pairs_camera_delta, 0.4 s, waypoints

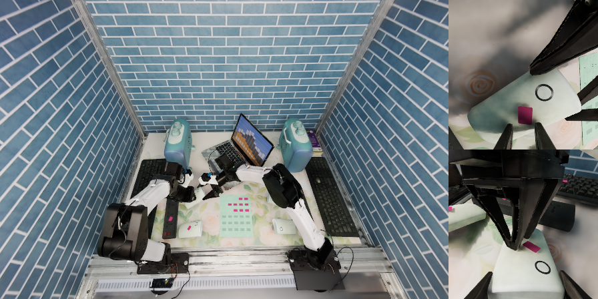R -107 210 904, -82 57 4, -45 -69 57, 65. L -155 232 880, 37 45 81, 92 -9 -38, 21. Camera 884, 0 -64 -77

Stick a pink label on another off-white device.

R: position x=+0 y=+0 z=+0 rotation rx=-0.4 ry=+0.4 rz=-0.1 grip=-9 | L: position x=+1 y=-14 z=-2 rotation rx=+2.9 ry=+0.4 rz=-0.2 grip=-1
